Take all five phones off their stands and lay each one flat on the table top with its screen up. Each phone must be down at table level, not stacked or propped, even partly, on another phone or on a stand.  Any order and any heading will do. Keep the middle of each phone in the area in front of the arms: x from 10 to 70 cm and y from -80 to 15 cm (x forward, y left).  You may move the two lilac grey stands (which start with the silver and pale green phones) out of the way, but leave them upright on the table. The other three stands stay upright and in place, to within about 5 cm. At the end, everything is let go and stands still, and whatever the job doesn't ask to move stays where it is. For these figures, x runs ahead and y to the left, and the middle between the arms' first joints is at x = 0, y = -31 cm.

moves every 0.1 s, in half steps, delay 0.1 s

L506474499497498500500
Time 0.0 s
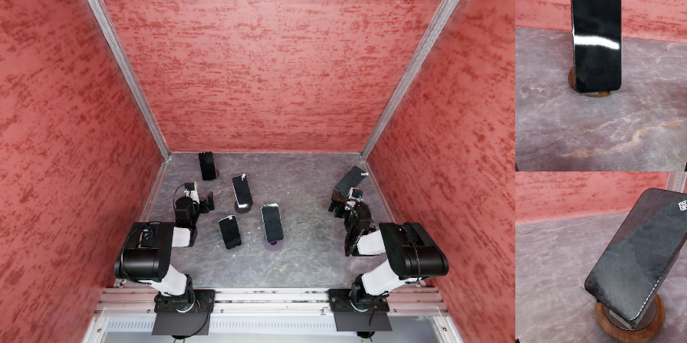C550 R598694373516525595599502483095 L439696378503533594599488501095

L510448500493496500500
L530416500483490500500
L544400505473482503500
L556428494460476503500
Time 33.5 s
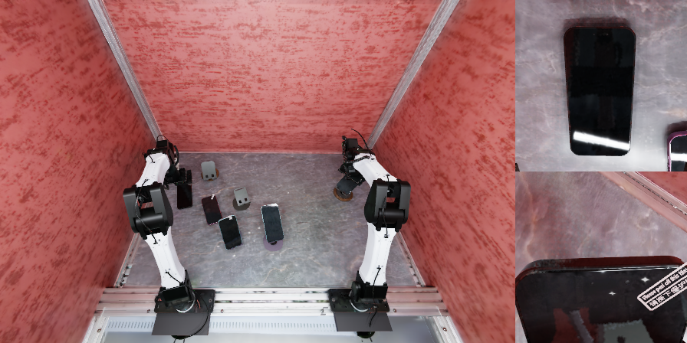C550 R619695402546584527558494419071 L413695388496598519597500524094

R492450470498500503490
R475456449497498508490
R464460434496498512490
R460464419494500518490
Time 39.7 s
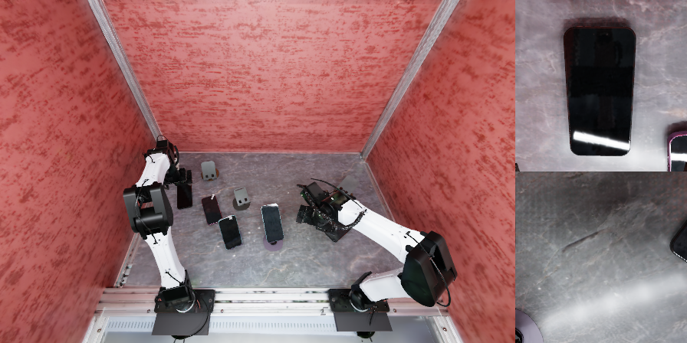C550 R556695341501597525595507469095 L413695388496598518597500524094

R433442520538462493500
R428438527541462495500
R424436526541462495500
R422438525540462497500
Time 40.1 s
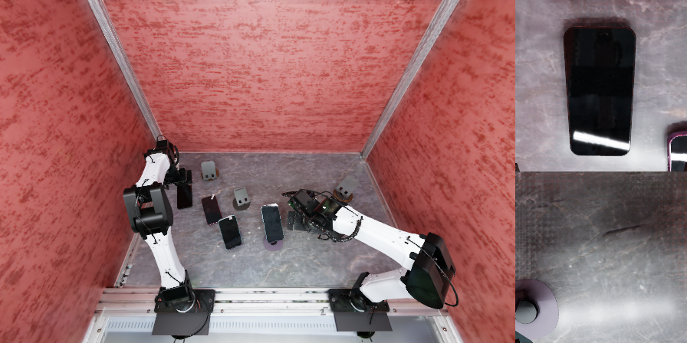C550 R545690338499594535600504491095 L413695388496598518597500524094

R421440524540464497500
R421442524538466498500
R443456527531478498500
R445460527526484499500
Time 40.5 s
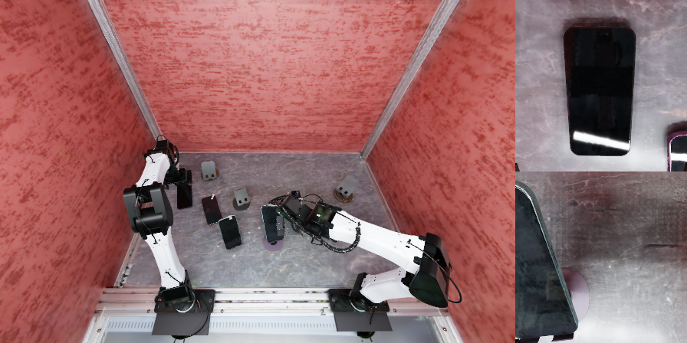C550 R534684336493589545599502513095 L413695388496598518597500524094

R447460528523488499500
R442458525522490501500
R456464522519494501500
R467470521516498502500
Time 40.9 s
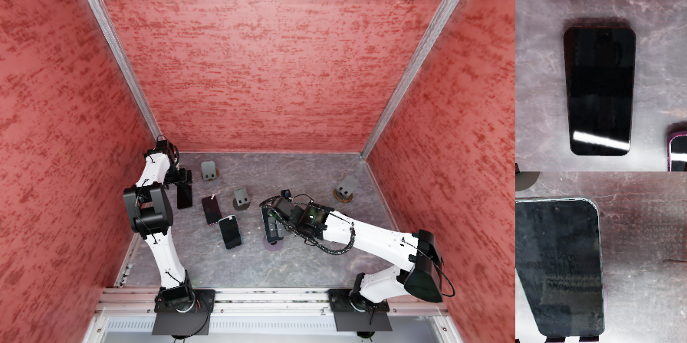C550 R526681337490587549598500521095 L413695388496598518597500524094

R473474520514500501500
R471474519514500501500
R473474517513500502500
R475476517512502501500
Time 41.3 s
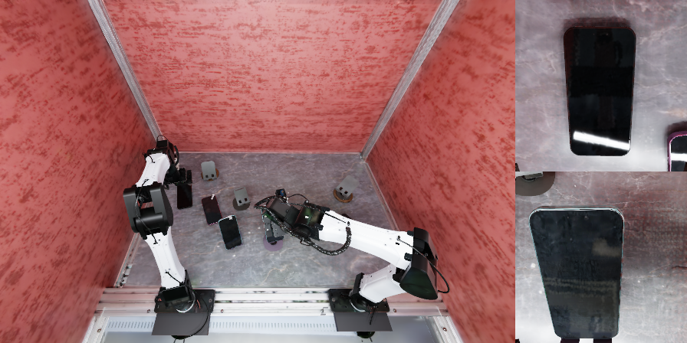C550 R523679337489586550597499523095 L413695388496598518597500524094

R477476518512504501500
R476476519510504503500
R481478519510504503500
R487480518510504503500
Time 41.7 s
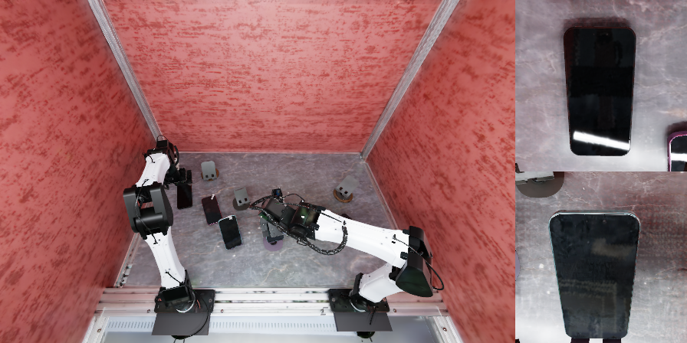C550 R520678336489586551597498524095 L413695388496598518597500524094

R490482517510504503500
R491484518510504503500
R490484520510506503500
R490484520510506503500
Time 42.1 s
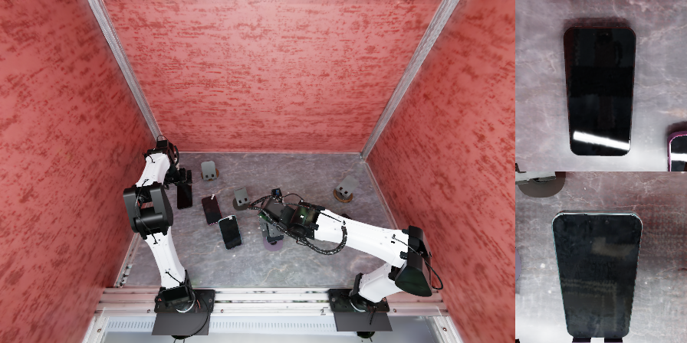C550 R520678336489585551597498524095 L413695388496598518597500524094

R493486517509504504500
R495490511508502503500
R494492508505502504500
R494494505
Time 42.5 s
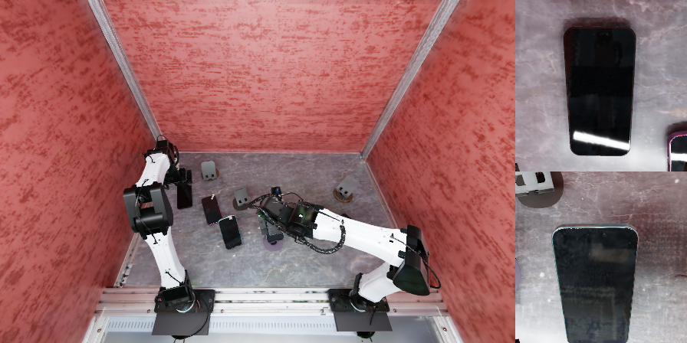C550 R519677338490584554597497522095 L413695388496598518597500524094

R495496504
R496496502
R497498500
hold
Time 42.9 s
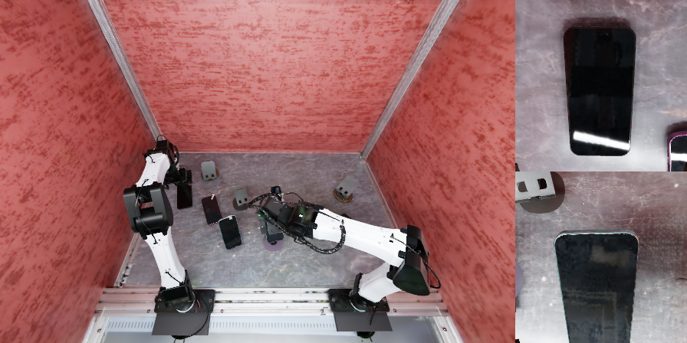C550 R519676339489583555598498522095 L413695388496598518597500524094

hold
hold
R492520501
R483544503
R480564510
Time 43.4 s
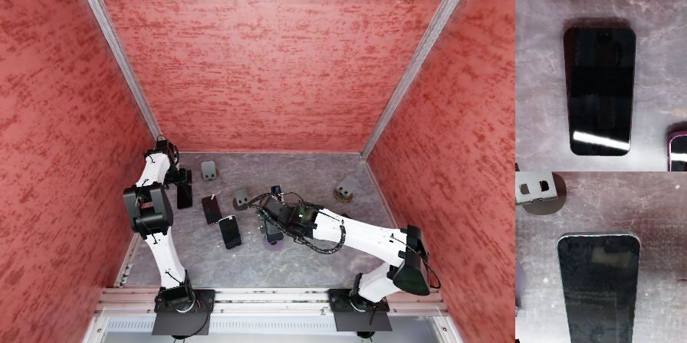C550 R518676339489583555598499522095 L413695388496598518597500524094

R487578515
R493566512
R497552518
R500542517
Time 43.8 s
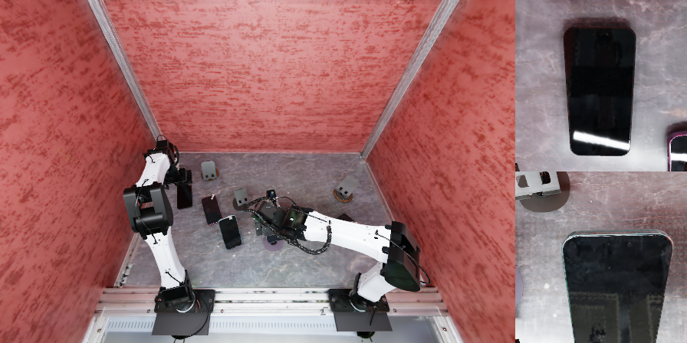C550 R514684341488582555598499522095 L413695388496598518597500524094

R504544518
R508544516496496495500
R507540510495496494500
R510536507495496494500
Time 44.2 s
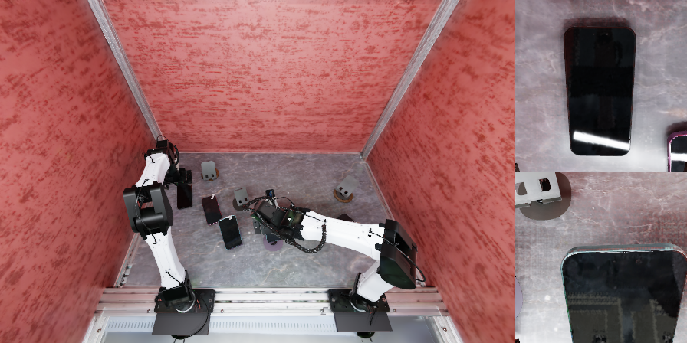C550 R513687344488581557598500521095 L413695388496598518597500524094

R511538505494496495500
R512540507494496495500
R515542506494496495500
R512538501492496494500
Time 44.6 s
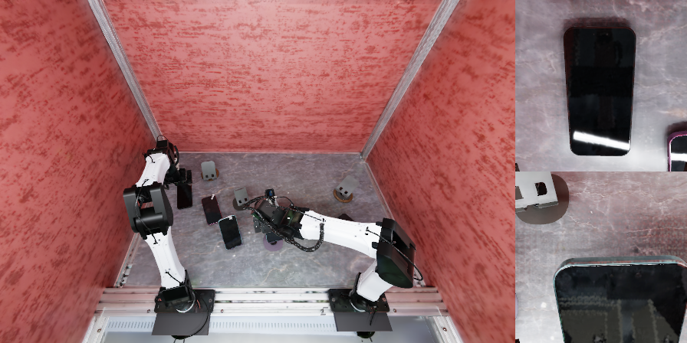C550 R514689345488581557598500521095 L413695388496598518597500524094

R510532497492496494500
R509528494491496496500
R509526494492496497500
R509524494492496497500
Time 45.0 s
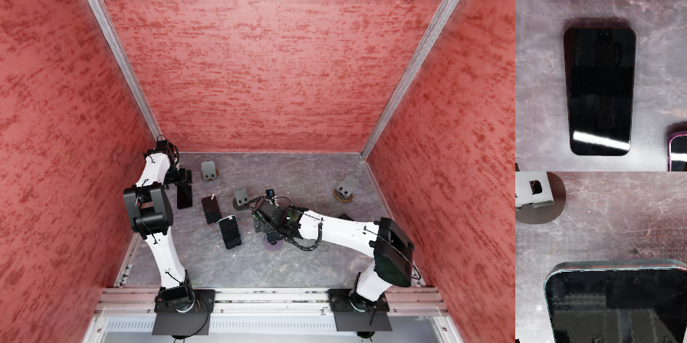C550 R514690346488581557598500521095 L413695388496598518597500524094

R509524494494496495500
R509522494494496495500
R506516495495496496500
R504510498
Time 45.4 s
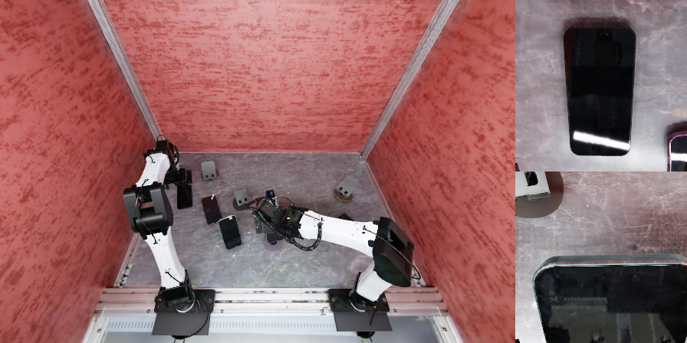C550 R515693346488583555597499522095 L413695388496598518597500524094

R501504498
hold
hold
hold
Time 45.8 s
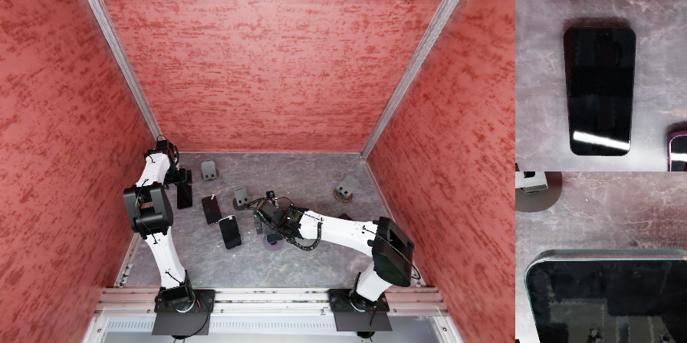C550 R515693346488583554597499523095 L413695388496598518597500524094

R500500500500502500463
R500500500500502500463
R500500500500502500481
R500498500500500500488
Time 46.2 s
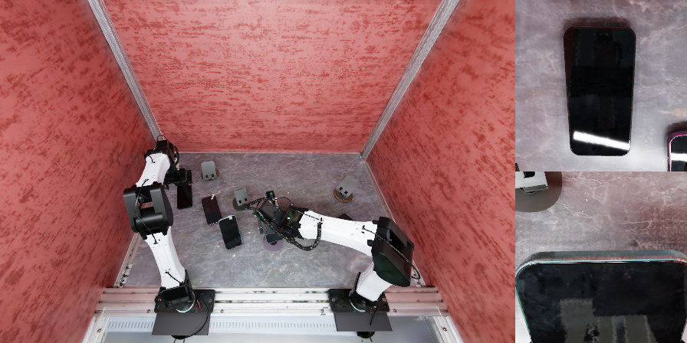C550 R515694346488583554597499523071 L413695388496598518597500524094

R500498500500500500488
R500498500500500500488
R498490509
R496482519
R492468534
R490454545
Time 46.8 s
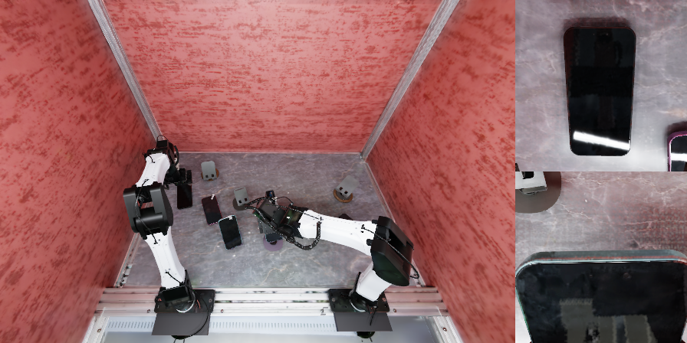C550 R515694346488583554597499523071 L413695388496598518597500524094

R494424545500496500490
R502402538498492499490
R517404545488484493490
R531420550479476487490
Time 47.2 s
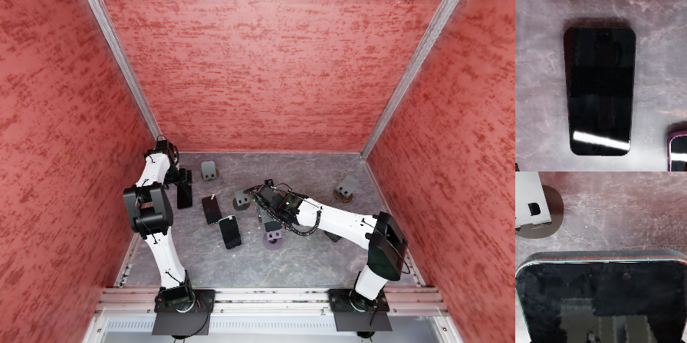C550 R514684354488584553597499523071 L413695388496598518597500524094

R541458555471472481490
R548486550468466479490
R540514540465462480490
R534526535466460482490
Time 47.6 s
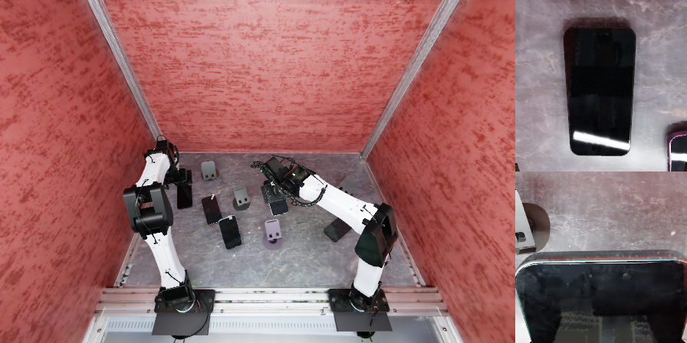C550 R520678367490590542595496531071 L413695388496598518597500524094

R523538527466460485490
R517546520468462486490
R515552511468462489490
R512556507468464489490
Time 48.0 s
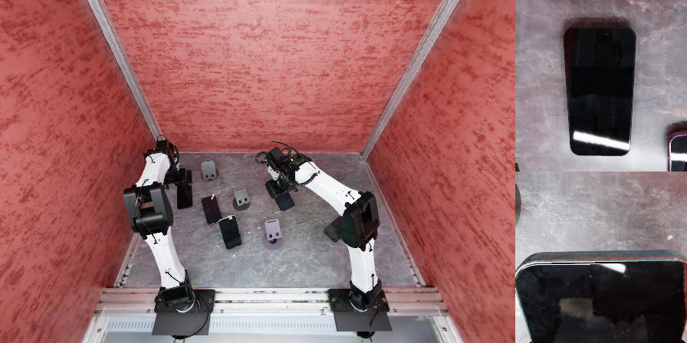C550 R524687374494597524589494546071 L413695388496598518597500524094

R510556503468464489490
R509558502470466490490
R508560496473468490490
R510560493473472490490
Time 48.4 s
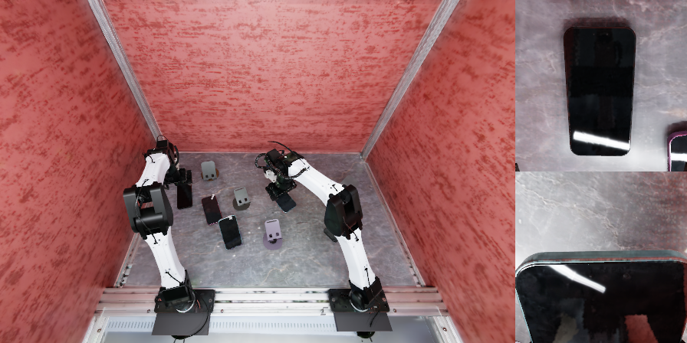C550 R526700378498600509581496559071 L413695388496598518597500524094

R509556492479478495490
R506546492487486498490
R507534490490490500490
R503530492494494501490
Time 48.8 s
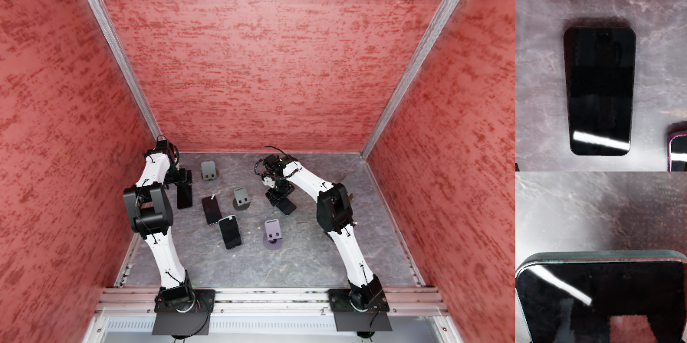C550 R527710378502600501575498566071 L413695388496598518597500524094

R503530492496496502490
R504530491494496501490
R504524491494498501490
R502514494
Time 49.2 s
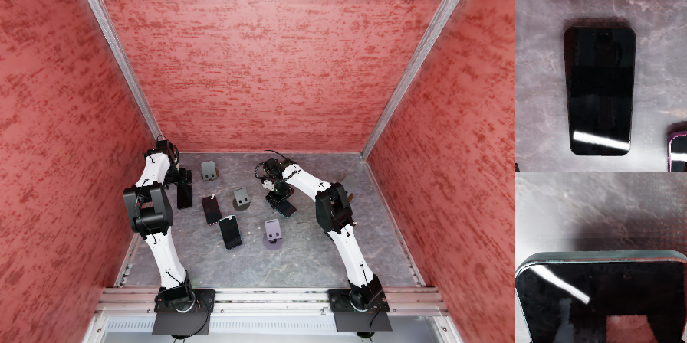C550 R527716378502600500574498568071 L413695388496598518597500524094

R503514492
R504516491494498501490
R505518489494498501490
R504520488493498500490
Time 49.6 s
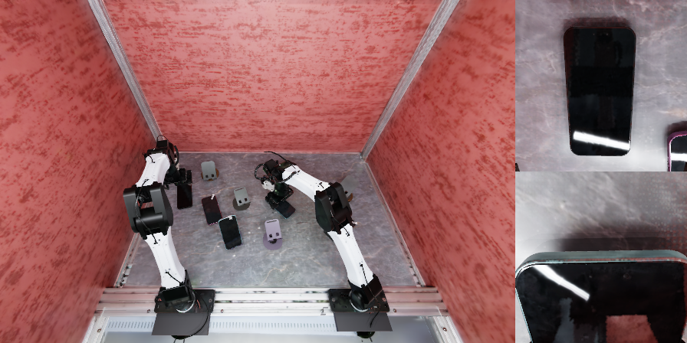C550 R527718378502600501574498568071 L413695388496598518597500524094

R505514489493498500490
R504508491494498501490
R504502488494498501490
R504498488494498501490
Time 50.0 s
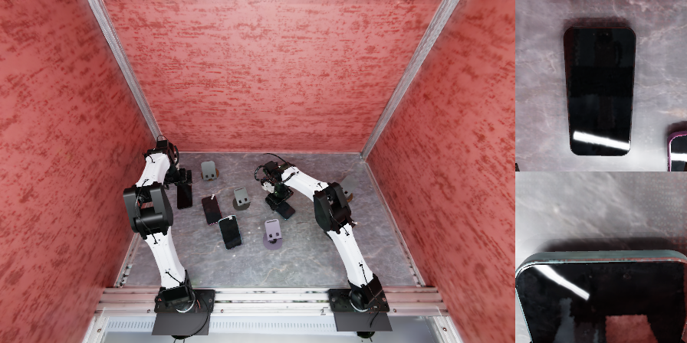C550 R527720378502600501574498568071 L413695388496598518597500524094

R505496486494498501525
R505496486494498501525
R505496486494500501517
R502496487494498501500
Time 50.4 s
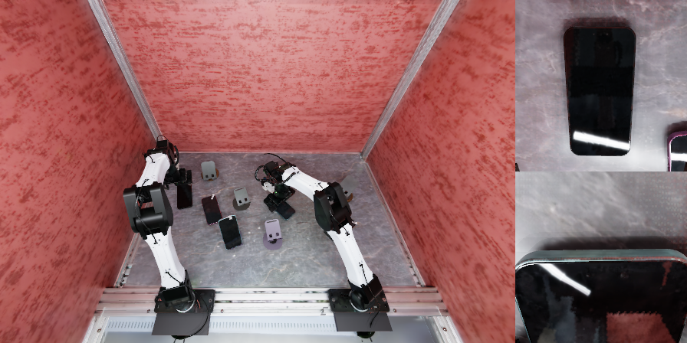C550 R527720378501600501574498568095 L413695388496598518597500524094

R502496487
R503496490
R503496490
R502496491
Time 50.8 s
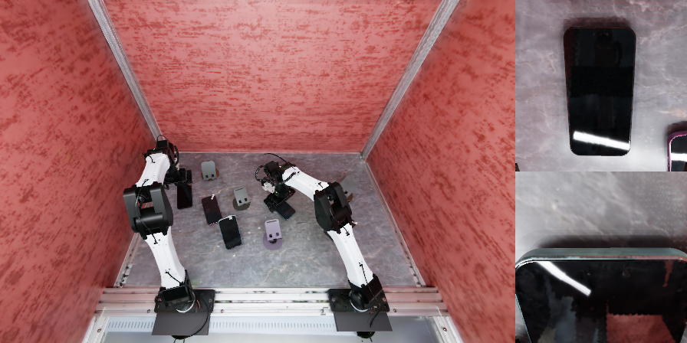C550 R527720378501600500573499568095 L413695388496598518597500524094

R500496493
R501496496
R500496497
hold
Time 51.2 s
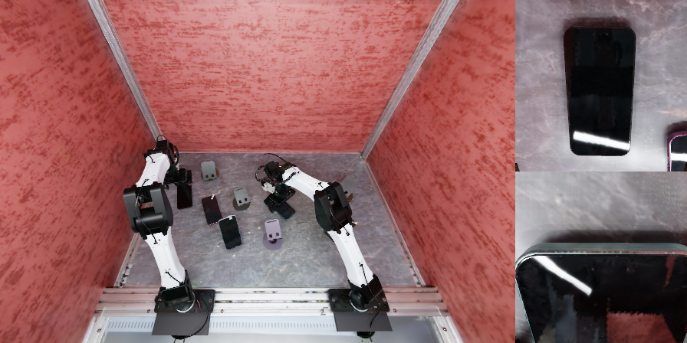C550 R527720378501600499573500569095 L413695388496598518597500524094

hold
hold
hold
R499498504
